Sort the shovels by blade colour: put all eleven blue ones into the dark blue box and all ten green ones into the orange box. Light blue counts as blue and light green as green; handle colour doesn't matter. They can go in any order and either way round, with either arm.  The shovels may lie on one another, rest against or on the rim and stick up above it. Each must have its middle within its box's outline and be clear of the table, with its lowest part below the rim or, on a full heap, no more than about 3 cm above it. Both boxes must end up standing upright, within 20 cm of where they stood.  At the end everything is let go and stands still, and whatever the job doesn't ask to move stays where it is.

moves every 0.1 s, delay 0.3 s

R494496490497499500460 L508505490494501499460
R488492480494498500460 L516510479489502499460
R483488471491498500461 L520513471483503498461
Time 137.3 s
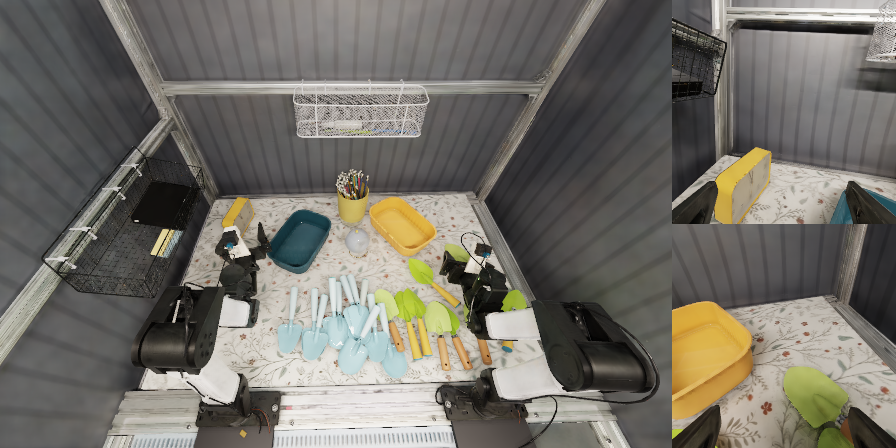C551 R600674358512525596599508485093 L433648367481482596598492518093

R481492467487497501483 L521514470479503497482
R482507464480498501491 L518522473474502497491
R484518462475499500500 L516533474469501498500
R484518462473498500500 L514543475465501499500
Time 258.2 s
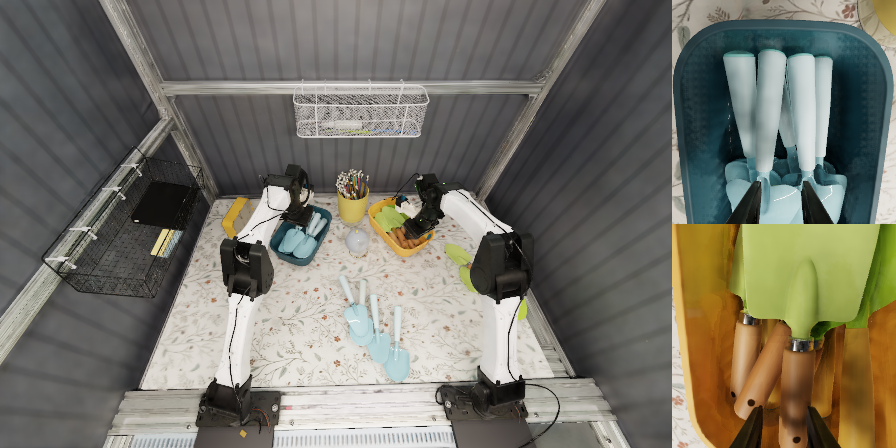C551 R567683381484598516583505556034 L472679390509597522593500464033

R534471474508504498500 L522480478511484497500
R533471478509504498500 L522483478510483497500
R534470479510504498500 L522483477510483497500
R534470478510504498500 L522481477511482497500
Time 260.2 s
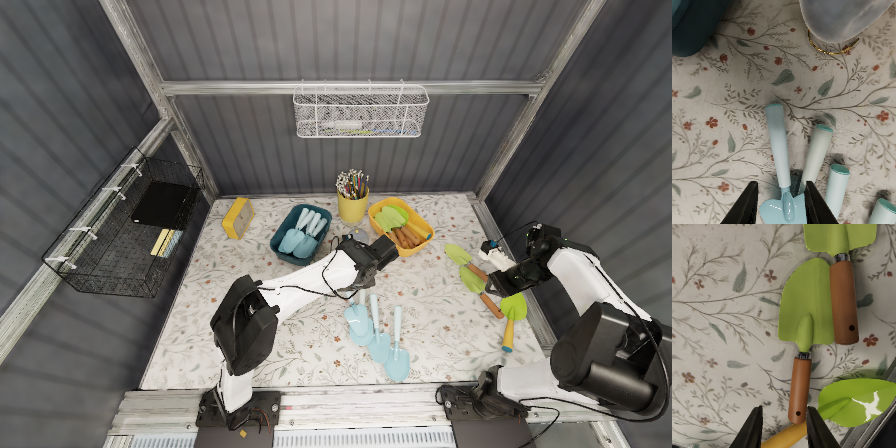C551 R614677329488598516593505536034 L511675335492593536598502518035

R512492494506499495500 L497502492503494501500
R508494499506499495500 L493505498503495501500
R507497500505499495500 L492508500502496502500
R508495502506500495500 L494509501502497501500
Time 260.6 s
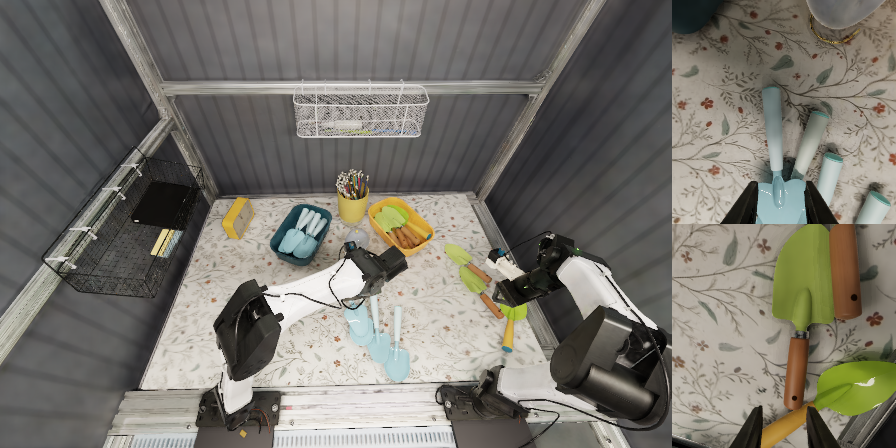C551 R618679323488598515593506536034 L514675330490592538597500524035

R509495503506501495500 L496507503503497501500
R509496502506501495500 L496509503503498501500
R509497502505501495500 L496510503503498501500
R509495502505501495500 L495509503502498501500
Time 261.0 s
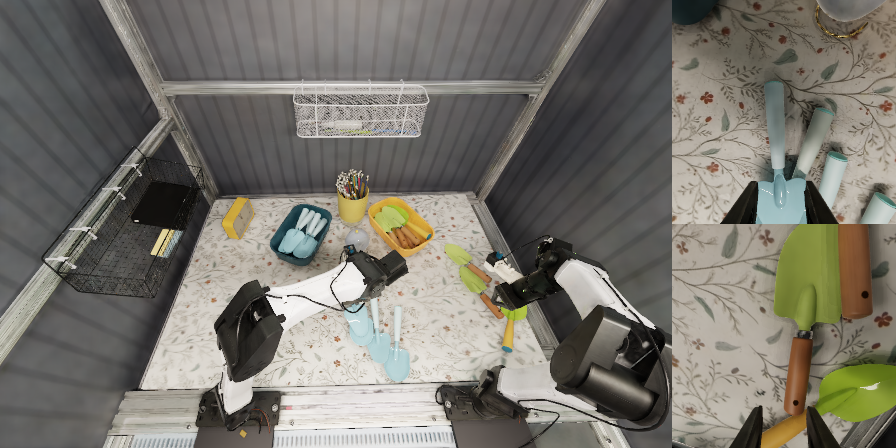C551 R618681322487598515593506537034 L514677329489592538597501525035

R509492503505501495500 L496506503502498502500
R509490503505501496500 L496503502502498502500
R508490503504501496500 L496502502502498502500
R508490502504501496500 L495500502503498501500
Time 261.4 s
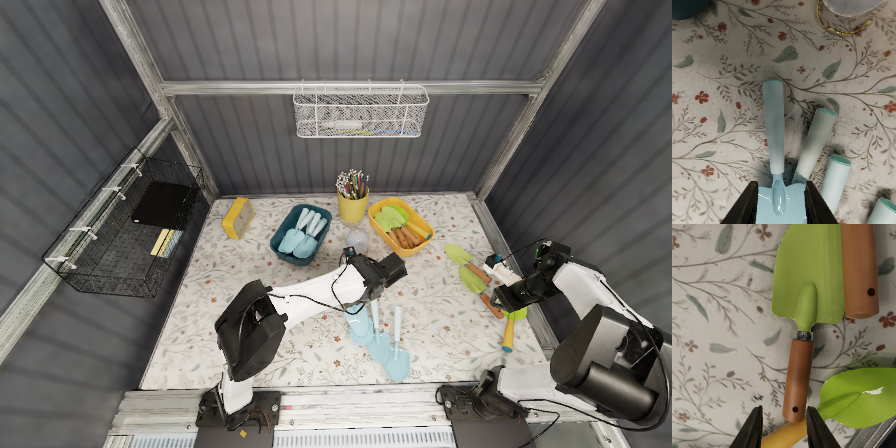C551 R618684322488598516593506538034 L514680329490592538597500526035

R506490502504501496500 L495500503503498501500
R505490502503501496500 L496500502
R504492502502501497500 L497498501
R503496501 L498498500
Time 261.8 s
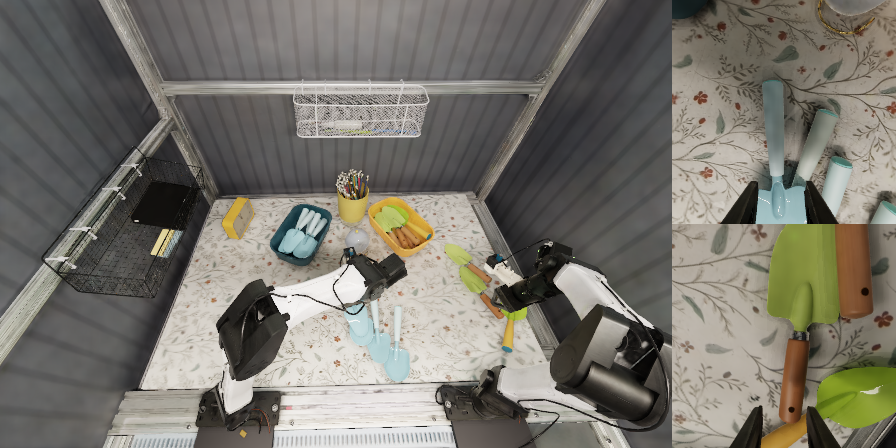C551 R619684322488598517593504537034 L514680329489592538597501526035

R503499500 L499499500
R502499501
R502499501 L500497500
R502498501 L500497500
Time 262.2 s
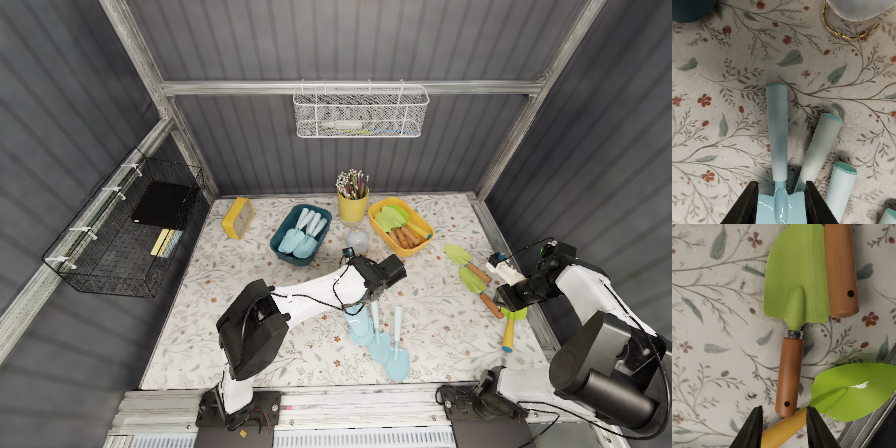C551 R620682323491598520593501537034 L513681330487591539596502527035

L500497500
L501497500
L501497500
R499501499 L500497500
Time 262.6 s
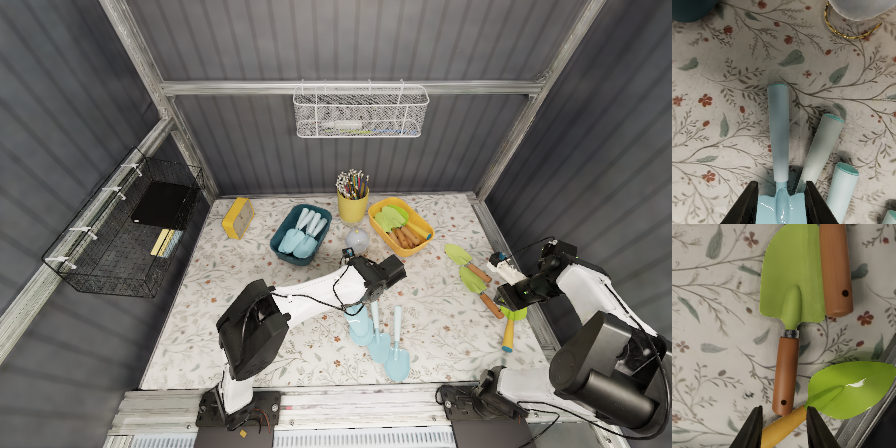C551 R620681323492598520593500537034 L512681330487591540596502528035

R499501499 L500497500
L500498500
hold
hold
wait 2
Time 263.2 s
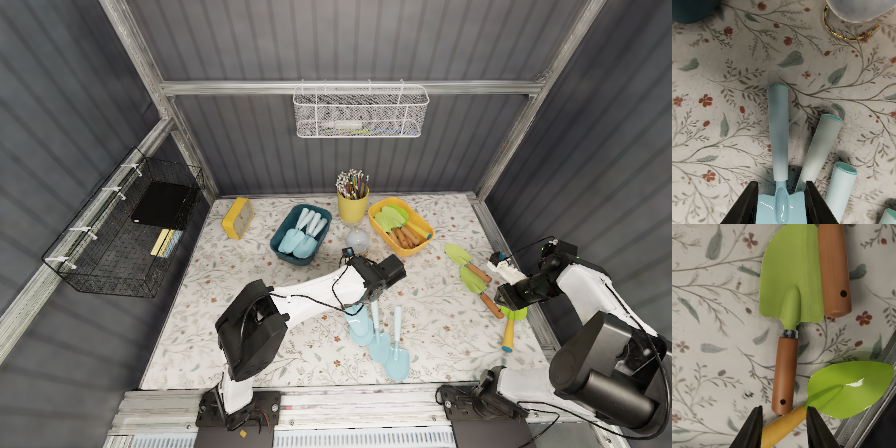C551 R620681323492598520593500537034 L512680330487591540596501528035

R497512506499503500500 L498510504492499498500
R496521512498505500500 L495518509487497496500
R496522512498505499500 L496519508486497496500
R496525510498504499500 L498525507486498497500
R498523507499504499500 L503528502487500497500
R498523506500503499500 L504529501488501498500
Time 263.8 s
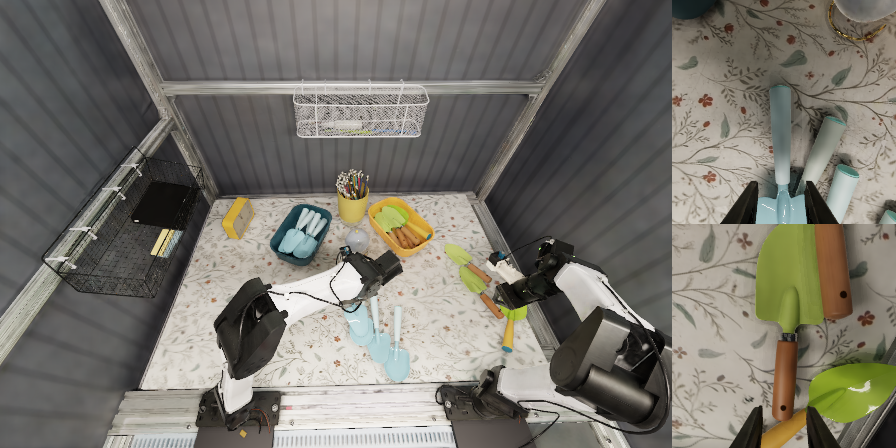C551 R620684325492598519594501533034 L511681332489593536595500530035

R498522505 L503526503490500497500
R498516504 L504520503492500498500
R498513503 L505517502494501498500
R498512502 L505517502496501499500
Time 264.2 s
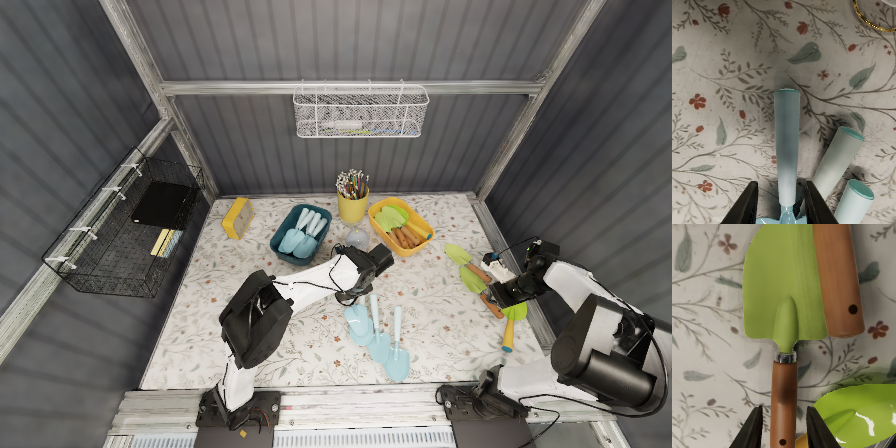C551 R620690327493598517595502530034 L509687333490596526595501532035

R497514501 L504518502497501499500
R496515500 L503520503497500499500
R496515500 L501523502496500500500
R496513500 L499522500495500501500
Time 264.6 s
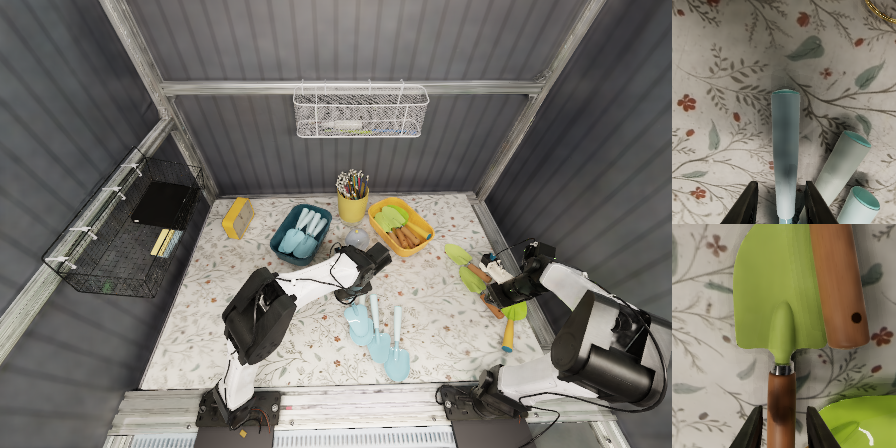C551 R620692328494598518596501529034 L510689334492597524595500532035

R497510500 L499520499495500501500
R497508500 L499517498496500501500
R497507499 L499516498496500501500
R496507498 L498516498496500501500
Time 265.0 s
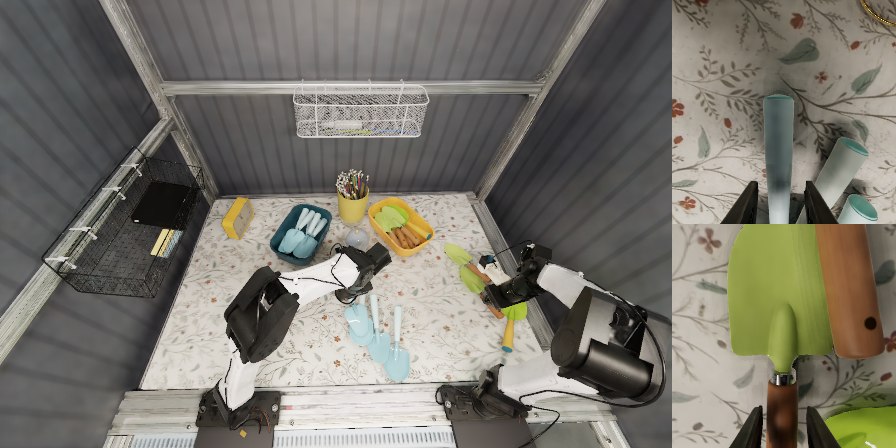C551 R620695328494598518596501529034 L511691335493597525595499532035

R496507497 L498515498496500501500
R497506498 L498513498496500501500
R498503499 L499508498497500501500
L500503499
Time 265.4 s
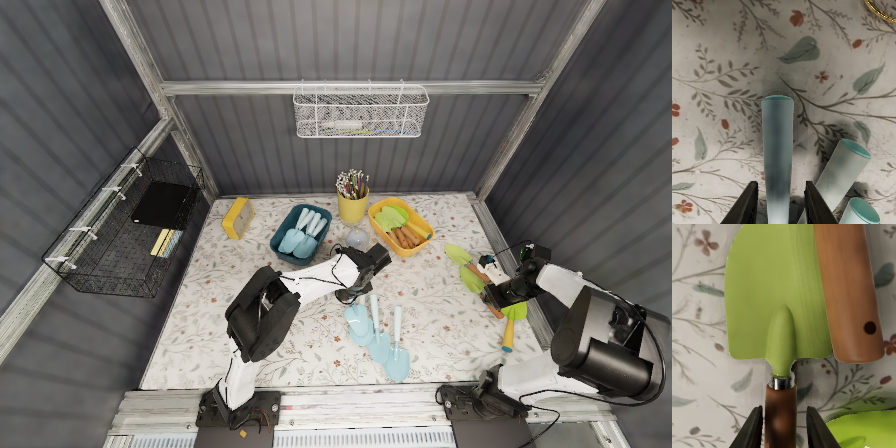C551 R620695328494598519596500529034 L511692335493597524595499532035

hold
hold
hold
hold
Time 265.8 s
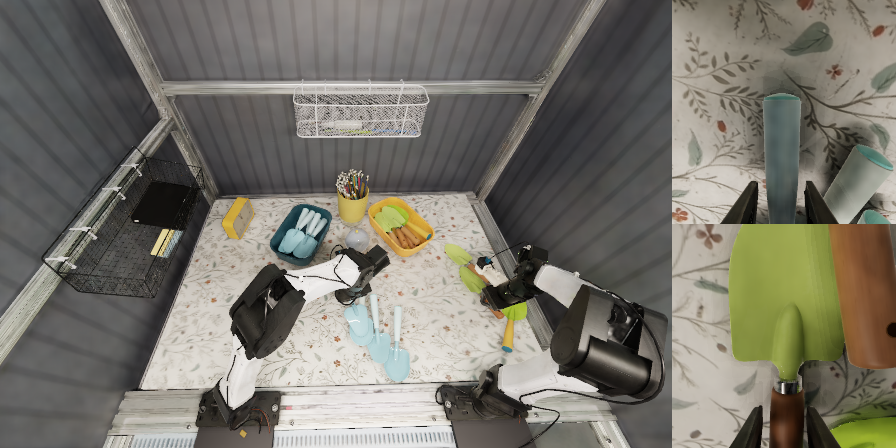C551 R619697328494598518595501530034 L510695334492597521595501532035

R500500499500501500466 L500499500500500500464
R500500499500501500466 L500499500500500500464
R500500500500501500479 L500499500500500500481
R500500500500501500479 L500499500500500500481
